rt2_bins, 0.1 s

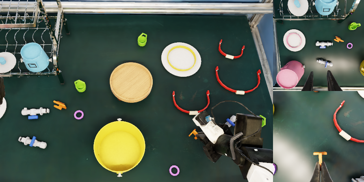R 215 -248 61, 47 43 -77, 68 -73 1, 4. L 290 331 238, 33 0 -94, 0 -100 0, 24. Camera -4 4 866, 43 -6 -90, -3 -100 5

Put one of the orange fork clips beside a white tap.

0 128 128 127 128 129 128 255 128 128 128 128 128 128 190
